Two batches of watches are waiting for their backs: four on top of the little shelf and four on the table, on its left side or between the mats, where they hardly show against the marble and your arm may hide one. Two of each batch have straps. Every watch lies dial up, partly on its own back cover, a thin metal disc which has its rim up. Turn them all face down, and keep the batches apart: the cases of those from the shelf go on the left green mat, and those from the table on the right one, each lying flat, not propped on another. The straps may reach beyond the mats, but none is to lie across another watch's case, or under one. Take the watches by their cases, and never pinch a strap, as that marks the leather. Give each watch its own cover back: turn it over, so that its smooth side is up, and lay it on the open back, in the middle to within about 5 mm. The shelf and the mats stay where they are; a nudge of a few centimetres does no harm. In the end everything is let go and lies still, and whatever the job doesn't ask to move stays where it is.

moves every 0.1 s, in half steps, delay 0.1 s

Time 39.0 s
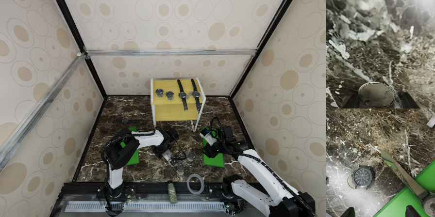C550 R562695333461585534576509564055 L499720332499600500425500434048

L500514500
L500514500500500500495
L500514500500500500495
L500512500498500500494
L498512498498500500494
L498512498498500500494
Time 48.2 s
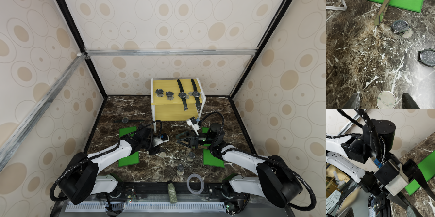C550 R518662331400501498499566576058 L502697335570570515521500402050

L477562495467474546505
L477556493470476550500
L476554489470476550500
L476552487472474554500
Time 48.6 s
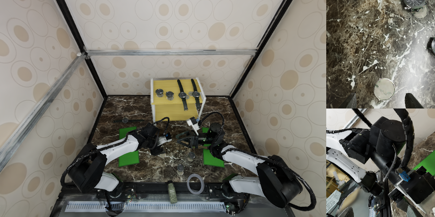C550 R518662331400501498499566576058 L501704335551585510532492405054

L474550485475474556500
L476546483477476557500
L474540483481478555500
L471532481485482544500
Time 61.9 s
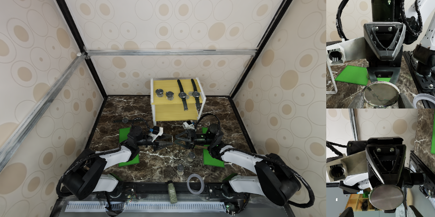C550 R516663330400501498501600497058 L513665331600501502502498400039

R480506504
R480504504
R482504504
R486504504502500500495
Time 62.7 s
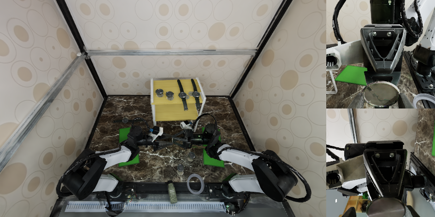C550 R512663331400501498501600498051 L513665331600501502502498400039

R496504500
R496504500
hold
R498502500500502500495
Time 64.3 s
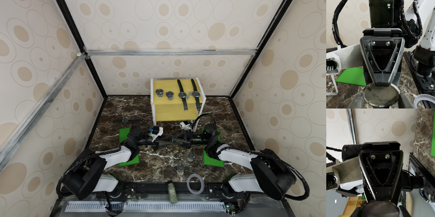C550 R512664331400502499502600497039 L513664331600501502502499400039

hold
hold
hold
hold
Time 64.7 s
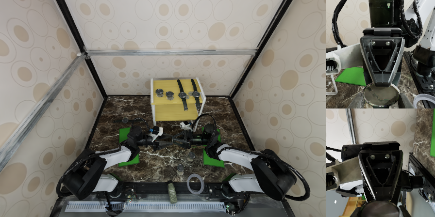C550 R512664331400502499502600497039 L513665331600501502502499400039

hold
hold
L500502500498500500514
L500502500498500500511
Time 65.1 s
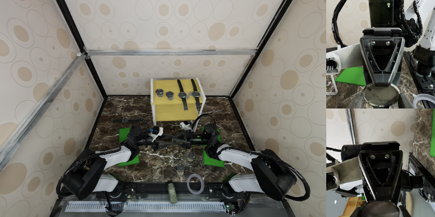C550 R512664331400502499502600497039 L513665331600501502502498400043

L500498500500500500506
R498510502 L500492500
R498516502494500497500 L500490500506500497500
R498516502494500497500 L500488500505500495500
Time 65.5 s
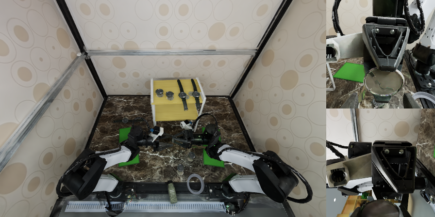C550 R512662331400500499500600500039 L513666331600503502502496400050

R510516503494500497500 L490488501506500497500
R525514503 L478490501506500497500
R541516503498502496500 L460494501
R552516498501504494500 L447496496504500500500
R554520493509512489500 L438508504502492504500
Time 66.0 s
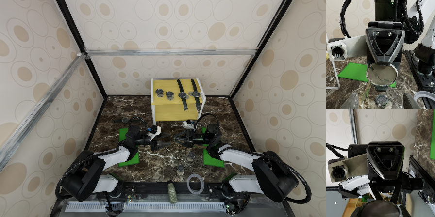C550 R517664333400501503501600499039 L508665333600502505505497400050

R549526492514518482500 L433516510499486508500
R546540496517524474500 L432532521496478515500
R547552504516528466500 L431542529492474519500
R535554508508524469500 L452540520490482517500
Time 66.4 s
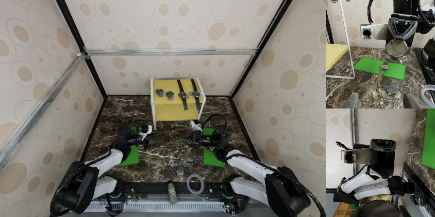C550 R525663332401507514508599511039 L496666337598505518518500402050

R539562507506524465500 L450546522489480522500
R543566509507524461500 L445548529489476524500
R539554505506520465500 L453536526492480519500
R541550505509518463500 L450530536495478521500
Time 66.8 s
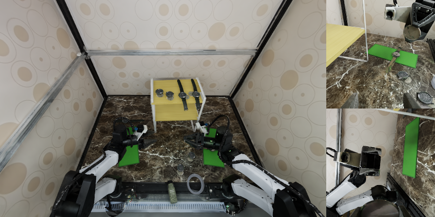C550 R531669334406519527524596515039 L487673341594516530531496405050

R543548507509516457500 L447526543495476525500
R537536507508514465500 L454518538497480523500
R541528507511512460500 L448522539495478525500
R545532507513510456500 L445530541492478529500
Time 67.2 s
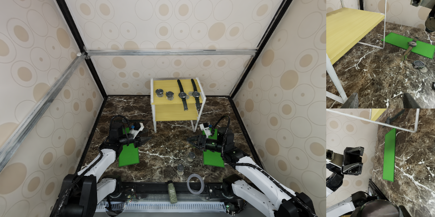C550 R536674335412533535541590516039 L480677347588526539541498409050

R539526505509508463500 L452524536493482523500
R543528505509504459500 L448524539491482527500
R547532502508502453500 L442528539490482530500
R538524501507502461500 L452520534493484525500
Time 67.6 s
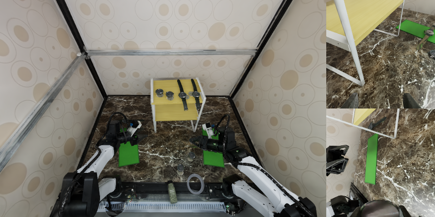C550 R542678337422547541558580519039 L472681353580538547551500414050

R542528501505498457500 L446522537492484529505
R548536500502496453500 L440528540488484532505
R540528499501496460500 L448520537489486528500
R542526499501494458500 L444520539488486530500
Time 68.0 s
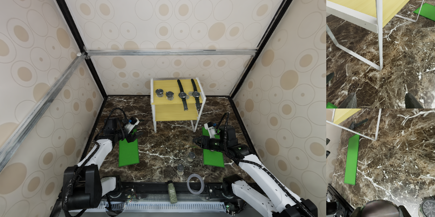C550 R548681339432560543572566521039 L463684360569550552559503419054

R548532496498490454500 L440524538486486532500
R542522497499492462500 L448518535487490528500
R546524496497488458500 L442518535486490530505
R548528494494484454500 L438520536482490532505
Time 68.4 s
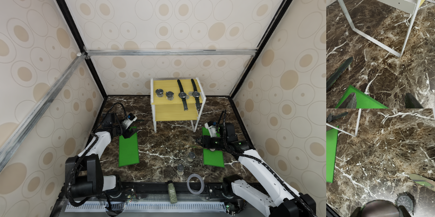C550 R554685340443571542582552524039 L455687365558562553563507422056

R542524495493486463500 L448514533485492526500
R545526492493484461500 L440516536481492529500
R551528490491480459500 L436518534478492531500
R541520491492484465500 L445514529481494527500
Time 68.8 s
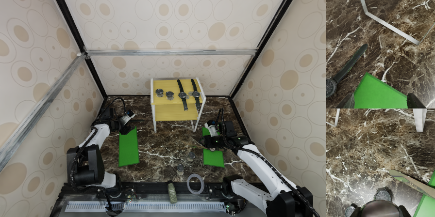C550 R560689341455581538589536528039 L447690372547573550565510425058

R545522492489480463500 L441514531477494529500
R549524490485476460500 L437516530474496531500
R543522491486480466500 L445512527477496525500
R547524488484476466500 L441512527473498528500
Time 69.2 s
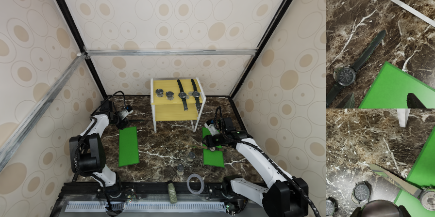C550 R566692343467589532591521535039 L438691381535582545566513426058

R553526485481474464500 L437512526467498528500
R547520486482478470500 L447508525473500524500
R547522486478474468500 L445516527469500524500
R548524482474470467500 L446522521463502525500
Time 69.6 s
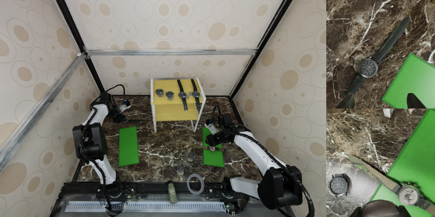C550 R573695345478594525590510543039 L429692387524590537565513425058

R540518483476474473500 L458518521468502520500
R540520479472470471500 L475538509468502518500
R541520477470468471500 L491554493466502516500
R534516478473474477500 L497546494473502513500
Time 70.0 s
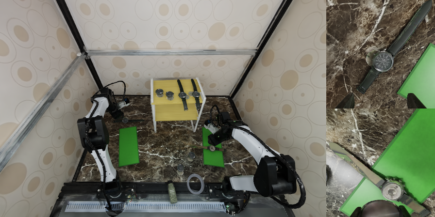C550 R578698346489598515584501554039 L423696394515595526564510424058

R535518474473476479500 L505548495479502509500
R533516470473476481500 L509540491487502506500
R529514472474480483500 L505530495490502503500
R521520473476484487500 L506534497492500503500
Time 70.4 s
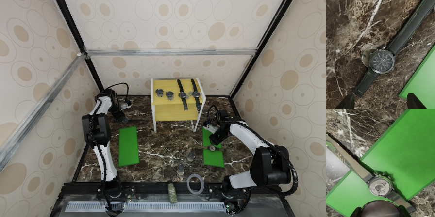C550 R582701347497600508578498562039 L424701395512597520563508423058

R514520470479490491500 L508538497492500501500
R510522469481492494500 L509540495492500501500
R508518469483494496500 L509538493490500501500
R506522469484496498500 L509534491490500501500
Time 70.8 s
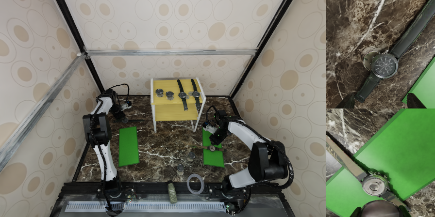C550 R583703348499600506576497565039 L424704396512597521562509422058

R506526467484498498500 L509532491490500501500
R506530463482498498500 L509532489490500499500
R506532463484498498500 L509534489490498499500
R504524465484498498500 L508532487490498499500
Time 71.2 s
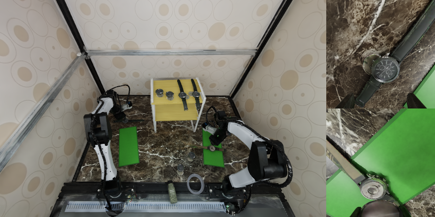C550 R583706348499600506575497566039 L424706397512597521562509422058

R504518465484500498500 L508528487490498499500
R504512467484500498500 L508522487490498499500
R504512465484500498500 L508520487490498499500
R504512465482500498500 L508520485490498499500
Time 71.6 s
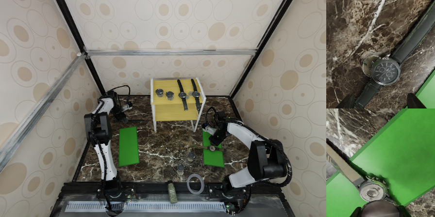C550 R584706348500600506575496566039 L424707397512597521562509422058

R504512463482500498500 L508520485490500499500
R504512465484500498500 L506516485492500499500
R504506469488500498500 L504512485492500501500
R503504479490500499500 L501506488
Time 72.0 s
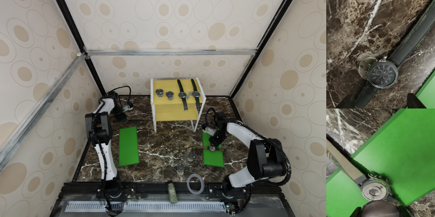C550 R584708345500600501575499566039 L425709396512598518562507422058

R501500488 L501502494
hold
hold
R500498504
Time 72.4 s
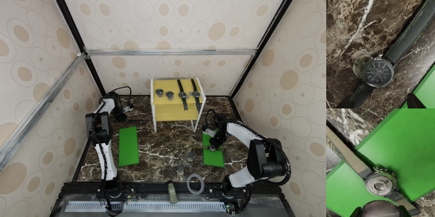C550 R584708343501600498575501566039 L425710395511598516562506422058

R499498504
R499498506
R499498504
R499498504
R499498506
R499498504
R499498504
R499498504
R499498504
R499498504
R499498504
R499498504
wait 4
R500506500 L500502504
R500514500 L501506506500504500500
R502526498 L503512512500508500500
R501536494 L506518513500510500500
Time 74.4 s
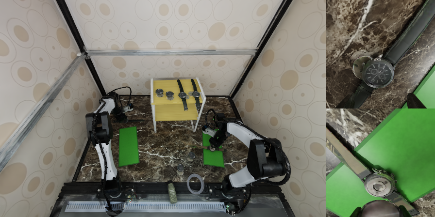C550 R584708345500600500575500566039 L425711396511598516562506422059

R503544490 L506520513500512500500
R502544488 L507520511502512500500
R503532490 L505512509502510500500
R501528492 L505510511504508500500
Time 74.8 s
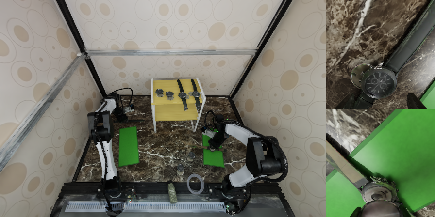C550 R584713344500600499575500566039 L426714397512598514559504419059

R501524492 L505512511504508500500
R502524488 L503510512504508500500
R502520486 L503512512504506500500
R502514486 L503514512504504500500
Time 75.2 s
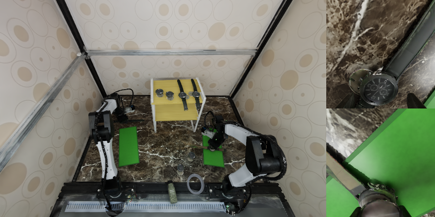C550 R584715345500600500575500566039 L426716397512598514557504418059

R502512486 L503510512504504500500
R502512484 L503510510
R502512484 L503510508
R502510486 L503506508
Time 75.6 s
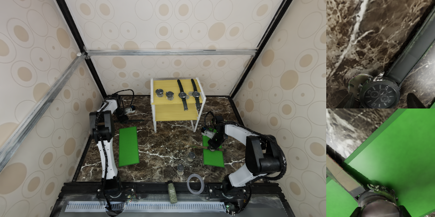C550 R584715344500600500575500566039 L427718398512598514557505418059

R501506492 L503504506
R501504496 L502502504
L502502504
hold
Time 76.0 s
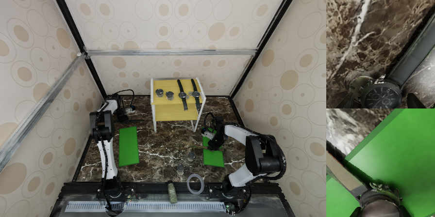C550 R584716343500600499575500566039 L427718398512598514557505418059

hold
hold
hold
L502502498
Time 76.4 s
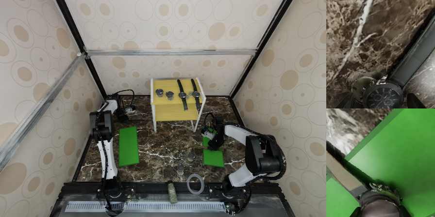C550 R584716343500600499575501566039 L427718399512598515556506417059

L502502498
L501504496
L501504496
L501502496
L501502496
L501502496
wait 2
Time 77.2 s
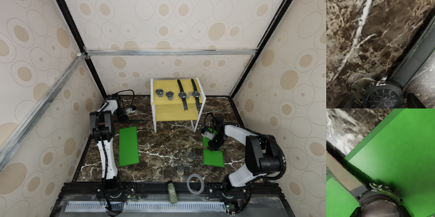C550 R584716343500600499575501566039 L427719399512598515556506417059

hold
hold
hold
R500500500502498500514 L500498500500500500495
R500500500502498500511 L500498500500500500495
